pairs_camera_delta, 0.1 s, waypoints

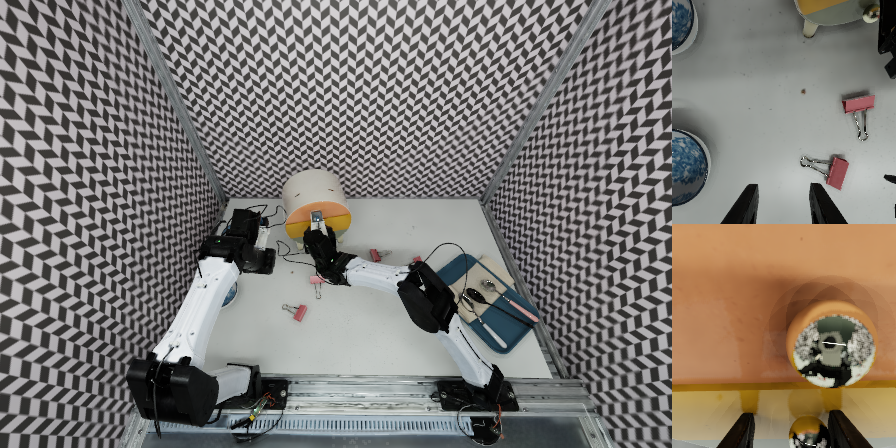R -66 15 932, -19 -55 81, 98 -16 12, 46. L -204 112 777, 5 24 97, 99 8 -7, 31. Camera 880, -1 -63 -78

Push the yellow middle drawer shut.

R: position x=+6 y=+6 z=+2 rotation rx=-1.7 ry=+0.9 rz=-0.7 grip=-1 | L: position x=-1 y=-1 z=+0 rotation rx=-0.1 ry=+0.1 rz=-0.2 grip=+1
